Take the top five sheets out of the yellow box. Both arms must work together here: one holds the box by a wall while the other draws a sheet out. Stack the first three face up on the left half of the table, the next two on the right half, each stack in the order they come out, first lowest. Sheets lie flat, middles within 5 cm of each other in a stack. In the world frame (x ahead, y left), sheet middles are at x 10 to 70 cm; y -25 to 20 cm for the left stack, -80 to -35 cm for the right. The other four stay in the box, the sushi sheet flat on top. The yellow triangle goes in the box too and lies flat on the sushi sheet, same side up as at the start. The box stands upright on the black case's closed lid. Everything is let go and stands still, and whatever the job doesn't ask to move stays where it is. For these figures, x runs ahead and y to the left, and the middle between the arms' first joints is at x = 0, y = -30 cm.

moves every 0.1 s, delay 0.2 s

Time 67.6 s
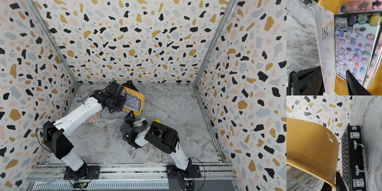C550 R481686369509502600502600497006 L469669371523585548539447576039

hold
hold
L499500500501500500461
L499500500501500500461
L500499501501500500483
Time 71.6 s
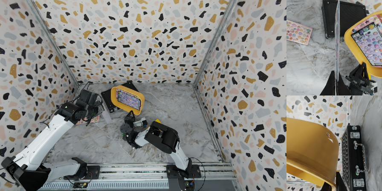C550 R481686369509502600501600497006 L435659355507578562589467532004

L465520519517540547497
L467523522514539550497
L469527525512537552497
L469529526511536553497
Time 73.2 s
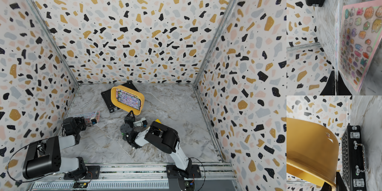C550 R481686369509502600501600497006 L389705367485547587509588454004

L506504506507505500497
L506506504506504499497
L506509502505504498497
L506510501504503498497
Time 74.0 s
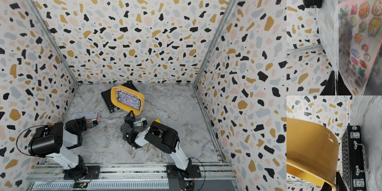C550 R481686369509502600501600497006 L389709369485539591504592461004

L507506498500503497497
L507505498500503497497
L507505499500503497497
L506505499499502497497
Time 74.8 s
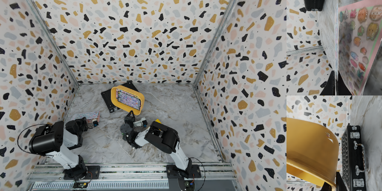C550 R481686369509502600502600497006 L390710369488538592504592462004

L502504499
L501504499
L500503498
L500503498
L500503499
L500503499
L500503498
L500503499
L500503499
L500504494494500499522
L501504489489500499522
L501502486486500499516
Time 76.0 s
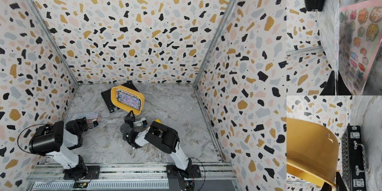C550 R481686369509502600502600497006 L390710369488538592505592462004

L501494489488501500500
L499494491487500501500
L498496491485500501500
L497490490487499500500
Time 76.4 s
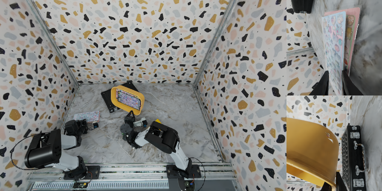C550 R481686369509502600502600497006 L392713364491553584509585447024

L497484489489498499500
L498470490494495494500
L498458491498492490500
L503448494501487484500
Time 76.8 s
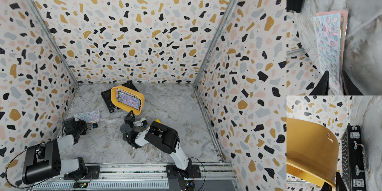C550 R481686369509502600502600497006 L393711359493566575513575435024

L509445495502484479500
L524444497501477469500
L537443498501472461500
L542442499501467456500
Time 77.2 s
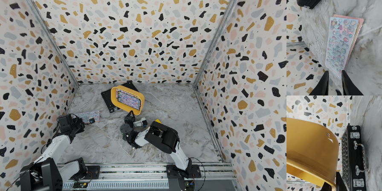C550 R481686369509502600502600497006 L394697357494568573533571437024

L540441499501462454500
L538441500501460453500
L538439501502458452500
L539442504502457451500
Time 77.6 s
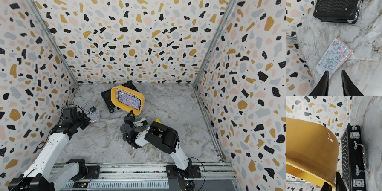C550 R481686369509502600502600497006 L409684357503570571568551447024

L541446507501457450500
L541456510498459447500
L541460512496461443500
L543463515496463440500
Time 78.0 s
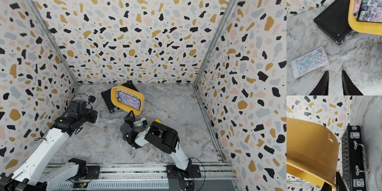C550 R481686369509502600502600497006 L428668356512570570598504479024

L548463517497464438500
L554462520498466437500
L557459523500467436500
L553459528503470443500
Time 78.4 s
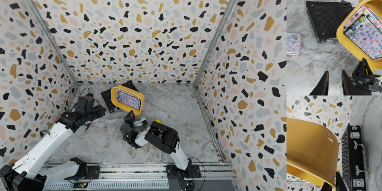C550 R481686369509502600502600497006 L442664356523570567587455518024

L549461531505474450500
L542468535506478459500
L537475537507481466500
L524475530509486476500
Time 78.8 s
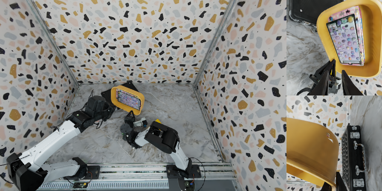C550 R481686369509502600502600497006 L459662360536562570549424542024

L512473522510490484500
L503471516511494490500
L500473513511496494500
L500476512511497496500
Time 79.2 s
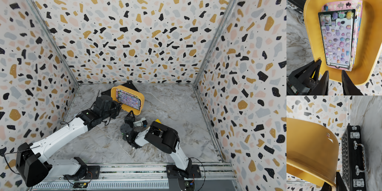C550 R481686369509502600502600497006 L467662365539556573527417549024

L500477511510497497500
L500479509509498497500
L500483506507499498500
L501487504506500499500
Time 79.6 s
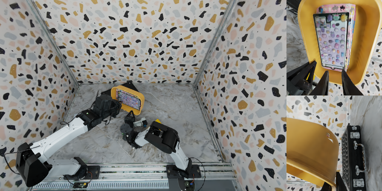C550 R481686369509502600502600497006 L467660367538553576524415547024

L500491502504501499500
L500493500
L500496499
hold
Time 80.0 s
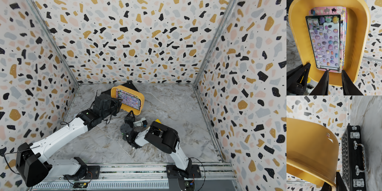C550 R481686369509502600502600497006 L468656369538548579522412542024

hold
hold
hold
L504504508
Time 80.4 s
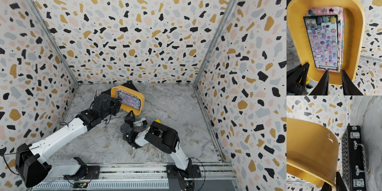C550 R481686369509502600502600497006 L468655369539547580522412541024

L508507516
L512509524500500500500
L516510529501500500500
L517508530
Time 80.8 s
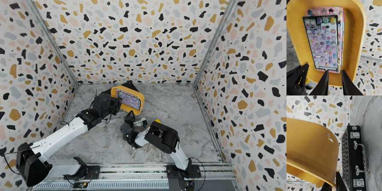C550 R481686369509502600502600497006 L468656369539547579522412541024

L516504530503500498500
L516503531503500498500
L516504531503500498500
L514503525
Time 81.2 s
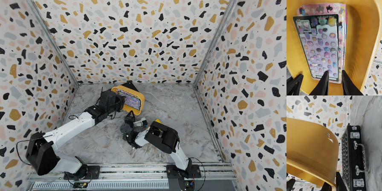C550 R481686369509502600502600497006 L472660378538547579522412542024

L511503520
L509502515
L508501515
L508504513
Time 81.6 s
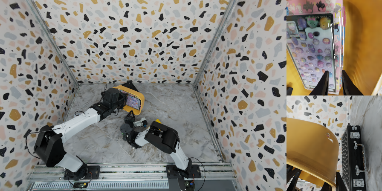C550 R481686369509502600502600497006 L475662385539546580521411540024

L507505512
L506506509
L504506507
L503508504
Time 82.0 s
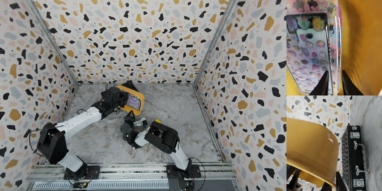C550 R481686369509502600502600497006 L477662387539545580521411540024

L501512502
L501516500
L499521498
L499522497
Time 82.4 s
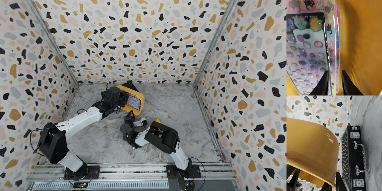C550 R481686369509502600502600497006 L477662388540544581520410538024

L498520496
L498517496
L498516495
L498511495
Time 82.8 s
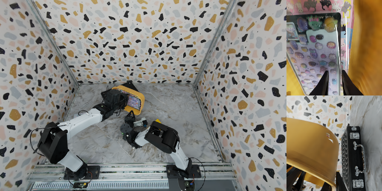C550 R482686369509503600502600497006 L477666387539544580521410539024

L498511495
L498511494
L497511494497500502500
L496510490497500502500
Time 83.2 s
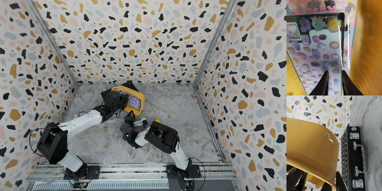C550 R482687369509503600502600497006 L476667387540542581520409538024

L494509487497500502500
L493509484497500502500
L493509483497500502500
L493511482497500502500
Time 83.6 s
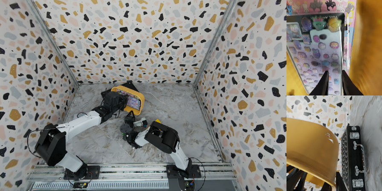C550 R481686369509503600502600497006 L475666385540542582519409537024

L493512482496500502500
L493513482496499502500
L494515482496499503500
L493516482496499503500
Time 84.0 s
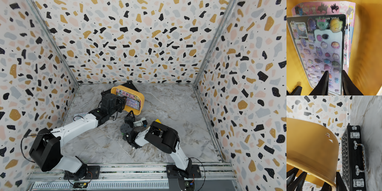C550 R481686369508502600502600497006 L473665381540541582519409536024

L493517482496499503500
L494518484495499502500
L494519485495499502500
L496518489495499502500
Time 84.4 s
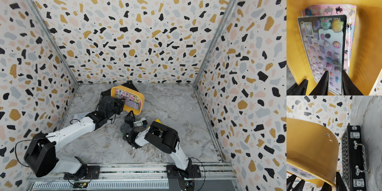C550 R481686369508502600501600497006 L470665377540540582519409536024

L498517492495499502500
L500514495495499502506
L500512497495499502506
L501508498496499502516
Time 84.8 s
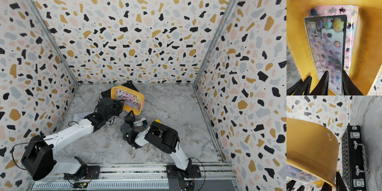C550 R481686369508502600501600497006 L469666375540541582519409536026

L502504499496499501513
L503500501497499501520
L504496503498499501514
L504496503498499500512
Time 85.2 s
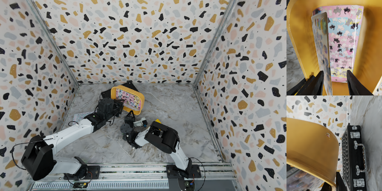C550 R481686369508502600501600498006 L469667374540543581521410538045

L503500502498499501505
L503505501496499501500
L503506500495499502500
L503507501490499504495
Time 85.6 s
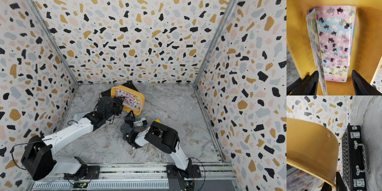C550 R481686369508502600501600498006 L469665375540542581520409537060

L503510500486499506495
L501514499482499509493
L499519495479499510500
L498522493477499511493
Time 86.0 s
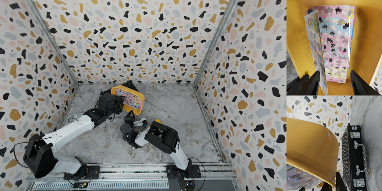C550 R481686369508502600501600498006 L470663376538548579523412542055

L498525491475499511495
L498526490475500512493
L497526489475500512495
L496526488474500512493
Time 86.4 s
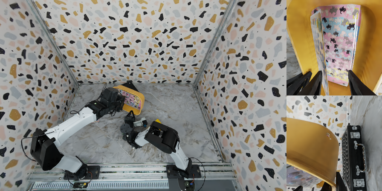C550 R481686369509502600501600498006 L471663377533563570529422556046

L494526487474499512495
L493523487480499509500
L492522487485499507500
L492518487489499505500
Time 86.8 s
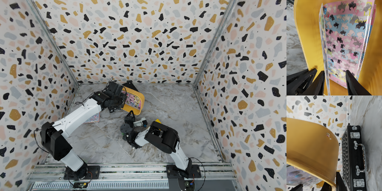C550 R481686369509502600501600498006 L472665377528576559535435567039

L494514492492498503500
L496511496494498502500
L497510497495498501500
L498508498496499501500
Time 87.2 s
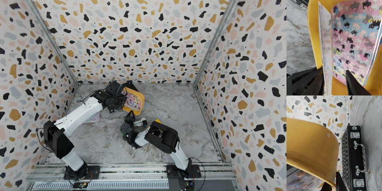C550 R481686369509502600501600497006 L470668374524582551538444573038

L499505499
L499502500
hold
hold
